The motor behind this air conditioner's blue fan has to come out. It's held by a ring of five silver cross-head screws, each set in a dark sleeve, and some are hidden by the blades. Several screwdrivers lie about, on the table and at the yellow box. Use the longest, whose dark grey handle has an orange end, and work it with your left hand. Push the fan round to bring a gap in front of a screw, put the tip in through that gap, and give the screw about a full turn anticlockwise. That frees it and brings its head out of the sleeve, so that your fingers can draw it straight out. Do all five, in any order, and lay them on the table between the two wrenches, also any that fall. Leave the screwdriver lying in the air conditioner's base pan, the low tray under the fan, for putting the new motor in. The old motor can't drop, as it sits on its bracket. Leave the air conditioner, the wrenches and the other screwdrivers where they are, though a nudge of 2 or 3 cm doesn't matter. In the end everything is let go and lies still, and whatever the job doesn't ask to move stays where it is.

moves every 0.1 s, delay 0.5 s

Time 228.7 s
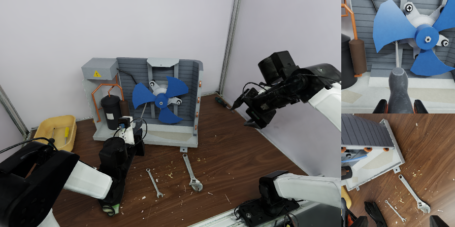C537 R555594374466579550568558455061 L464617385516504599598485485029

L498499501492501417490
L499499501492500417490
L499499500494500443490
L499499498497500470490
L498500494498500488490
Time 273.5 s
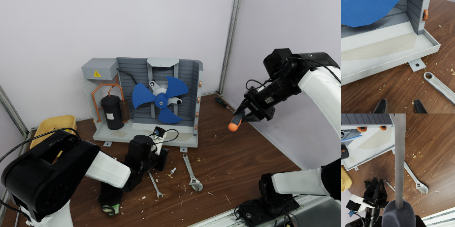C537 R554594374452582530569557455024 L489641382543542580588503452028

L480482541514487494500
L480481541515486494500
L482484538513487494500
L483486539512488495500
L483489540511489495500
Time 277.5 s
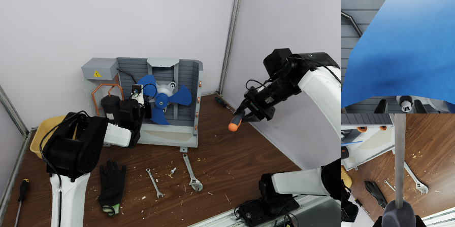C537 R554594374452582530569557455024 L466610430511499599599501490028

L505508505
L505507505
L505508505
L505507504
L504505502
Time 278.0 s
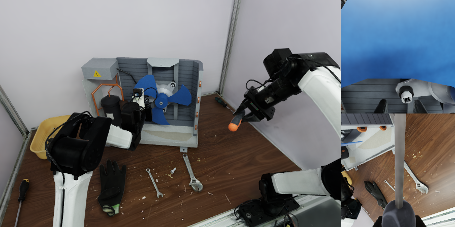C537 R554594374452582530569557455024 L466615430511501599599502489028

L504502500
L503499500
hold
hold
hold
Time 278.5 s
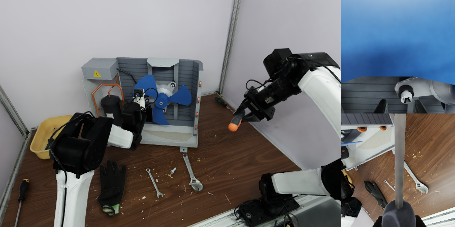C537 R554594374452582530569557455024 L467616432511501599599501489028

hold
hold
L500501501
L500501502
L501501503
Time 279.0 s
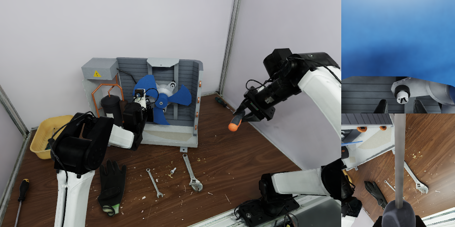C537 R554594374452582530569557455024 L468616432511501599599501489028

L501502504
L501503504
L501503504
L501503503
L501503503
L501504503
L501505503
L501506502
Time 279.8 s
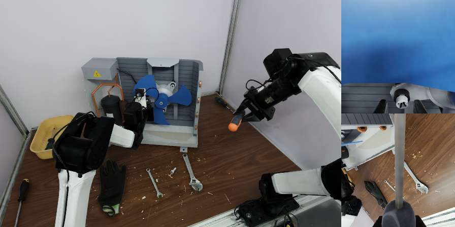C537 R554594374452582530569557455024 L468616433511500599599501489028

L501506502
L501506501
L501506501
L501506501
L501506501
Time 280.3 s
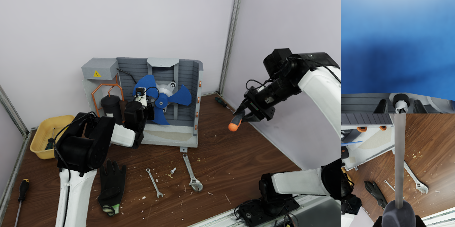C537 R554594374452582530569557455024 L469616434511499599599501489028

L501506501
L500505500
L500503500
hold
hold
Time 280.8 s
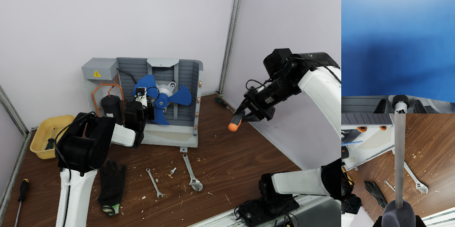C537 R554594374452582530569557455024 L469616435511499599599501489028

hold
hold
L500499500500499500479
L500499500500499500479
L500499500500500500490
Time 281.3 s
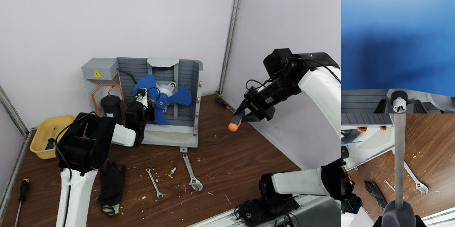C537 R554594374452582530569557455024 L469617435511501599599501489028

hold
hold
hold
L500499500500500500505
hold
hold
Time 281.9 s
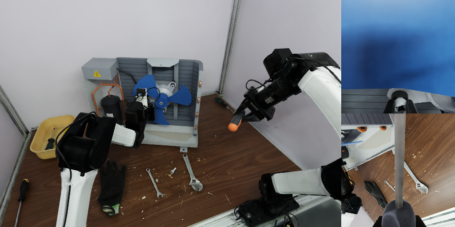C537 R554594374452582530569557455024 L469617435511502599599501489012

hold
L500499494
L499499488
L498499481
L498499475
L497499463
L496499456
L495495457
L496486458504500499500
L495477457507500498500
L494474457508500498500
L502481459505502499500
L510488462501505500500
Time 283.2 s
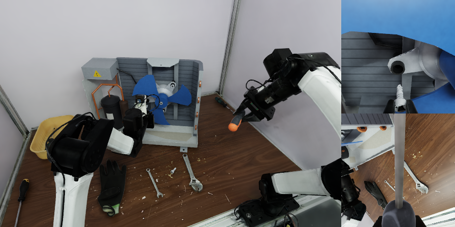C537 R554594374452582530569557455024 L469622424512507599599502488012

L516497462498507502500
L511497472498505501500
L512504473496506502500
L515510472493508503500
L521516466491510504500
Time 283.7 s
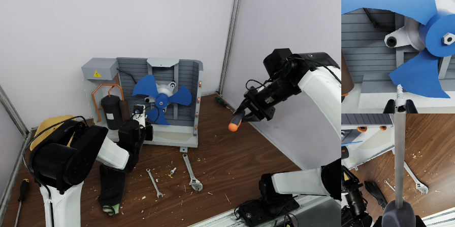C537 R554594374452582530569557455024 L470624408515510598599502485012

L516510473493509503500
L516511473493509503500
L517514471491509503500
L521518465490511504500
L517513471492509503500
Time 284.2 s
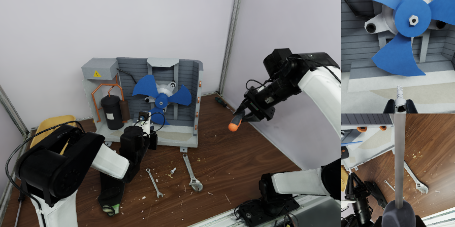C537 R554594374452582530569557455024 L476626399521516596597504478012

L515514472492509503500
L515516471491509503500
L520519465489511504500
L516514471492509503500
L515515471491509502500
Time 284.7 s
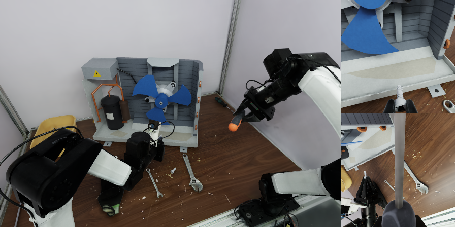C537 R554594374452582530569557455024 L486633387534530589593505463012

L514517470491508503500
L517519467489509503500
L514514472492508502500
L508515478493506501500
L503515484495504500500
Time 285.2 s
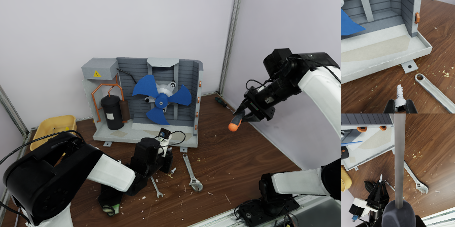C537 R554594374452582530569557455024 L495640378542542580587505451012

L503518486496503500500
L503521485496503501500
L501519487496502501500
L499514492
L498510496
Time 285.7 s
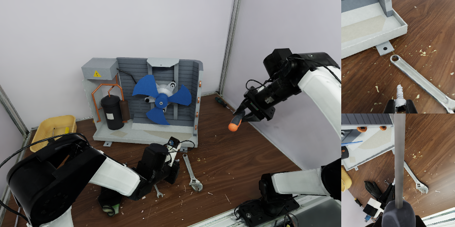C537 R554594374452582530569557455024 L502647369548552571582503442012

L498511496
L497511496
L498510496
L498508497
L498505497
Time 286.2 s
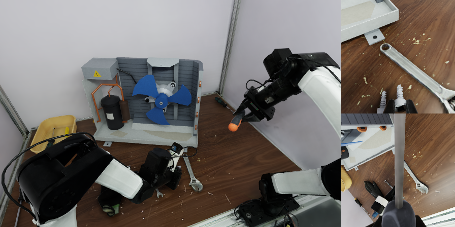C537 R554594374452582530569557455024 L503652366549557567580502440012

L498502497502501498500
L498501497502501498500
L497501497
L497502496
L496502496
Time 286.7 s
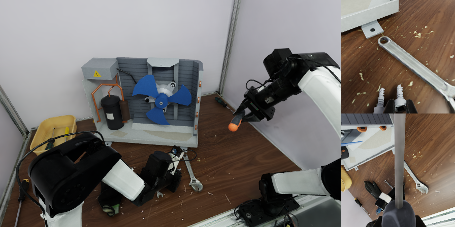C537 R554594374452582530569557455024 L503656366548558566580502440012

L497502497
hold
hold
hold
hold
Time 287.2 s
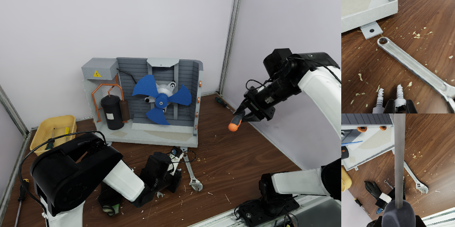C537 R554594374452582530569557455024 L503657366549556566580501440012

hold
hold
hold
hold
hold
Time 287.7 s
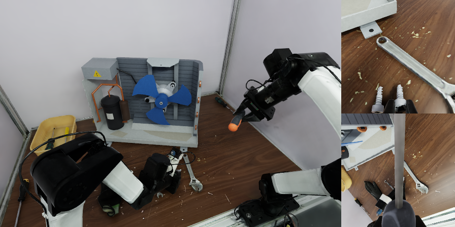C537 R554594374452582530569557455024 L503657365550555567580501439012

L499501500499500500514
L499501500499500500511
L500500500499500500506
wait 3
L499482501
L499463502501499500500
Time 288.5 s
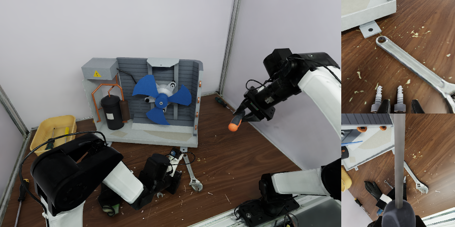C537 R554594374452582530569557455024 L503657365550555566579501439024

L498442516506495497506
L498428532511491495506
L494431545514487494500
L487439550514484495500
L483442552515482495500
L483438553517482494500
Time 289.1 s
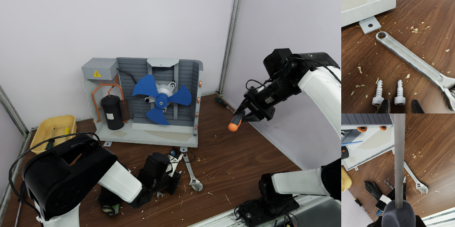C537 R554594374452582530569557455024 L502654364550557565579501439024

L485435555518481494500
L485437555518481494500
L485437555519481493500
L484436554519481493500
L483437552519482493500
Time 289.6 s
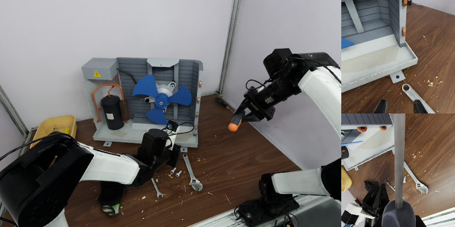C537 R554594374452582530569557455024 L501630380544541580587503451029

L484438549519482493500
L486448544516485494500
L488457541513487495500
L491471538509491497500
L494480536506493498500
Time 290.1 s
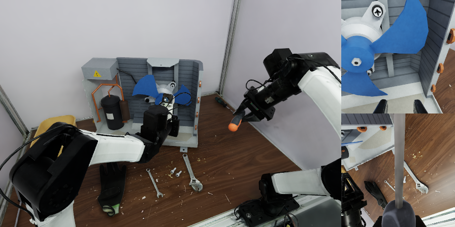C537 R554594374452582530569557455024 L497608401528520594596504471029

L500490531504496499500
L506497526502497500500
L515506515
L521511507
L521514502
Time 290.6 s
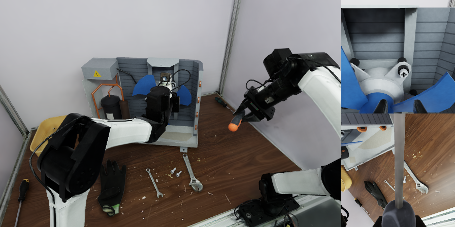C537 R554594374452582530569557455024 L495593418515504599599501485029

L525514499
L521509499503499500500
L519507499503500499500
L510498500503500499500
L502490501
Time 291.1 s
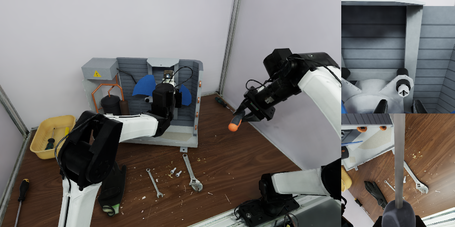C537 R554594374452582530569557455024 L498596426512503599599501488029

L495484502
L491481502503501499500
L491479503503501499500
L490477505
L491477505
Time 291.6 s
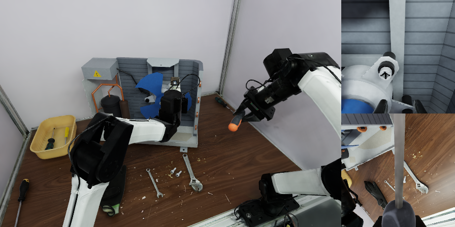C537 R554594374452582530569557455024 L502601426510504599599502490029

L494475505503501499500
L497474503504501499500
L499474502504500498500
L499476501504500498500
L499477501504500498500
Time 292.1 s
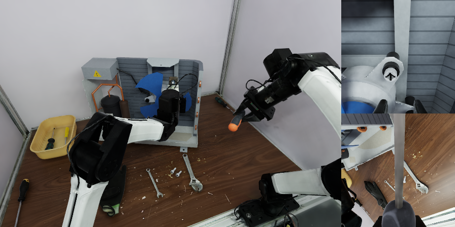C537 R554594374452582530569557455024 L500602427511504599599502489029

L499478500504500498500
L498478500504500498500
L499480500503500499500
L498483499
L498487499
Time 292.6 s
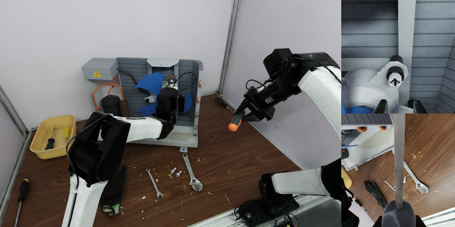C537 R554594374452582530569557455024 L500601428511505599599502489029

L498490499
L499494499
L499499500
hold
L500502500
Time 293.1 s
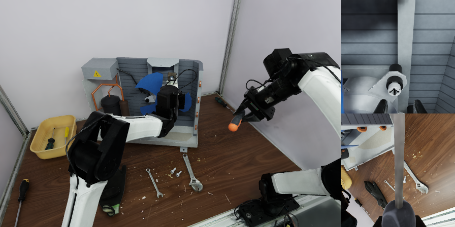C537 R554594374452582530569557455024 L500598428511503599599501489029

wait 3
L500501501
L500501502
L500501503
L499501505
L499501506
L500503506
L500506506
L501509506
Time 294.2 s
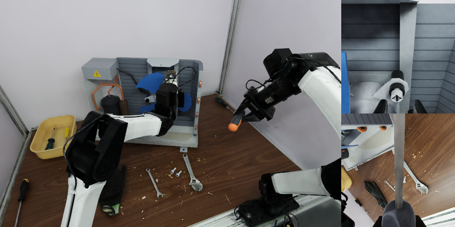C537 R554594374452582530569557455024 L499595428511502599599501489029

L502512506
L502513506
L502515506
L502516507
L502517507
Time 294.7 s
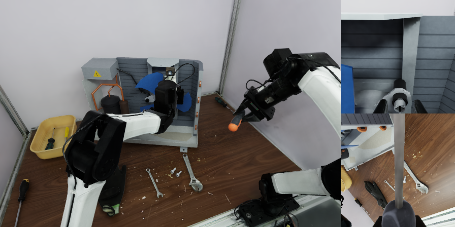C537 R554594374452582530569557455024 L499592429511500599599501489029

L502518507
L503521506497500501500
L503522506497500501500
L503522506497500501500
L503522506497500501500
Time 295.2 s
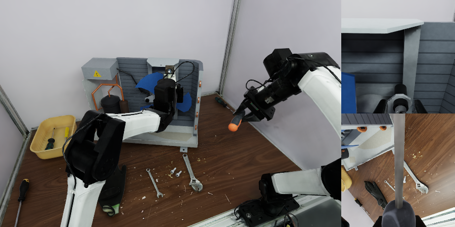C537 R554594374452582530569557455024 L498590430511499599599500489029

L502521506497500501500
L501515504
L501506502
hold
L500496499
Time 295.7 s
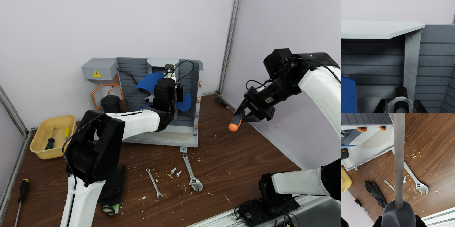C537 R554594374452582530569557455024 L498591430511499599599500489029

L500497499
L500497499
L500497499
L500497499
L500497499
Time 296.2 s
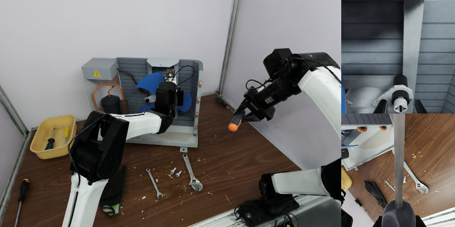C537 R554594374452582530569557455024 L499596432511502599599502489029

L500498499
L500498499
L500498499
L500498499501500500479
L500498499501500500479
L500498500500500500489
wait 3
L500499500500500500505
hold
hold
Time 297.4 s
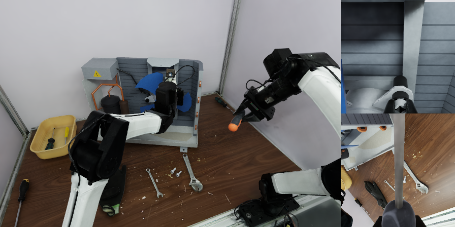C537 R554594374452582530569557455024 L499596432511501599599501489012

hold
L500499494
L499499488
L498500483
L495499479
L495499469
L494499460
L495497463
L495490461503499499500
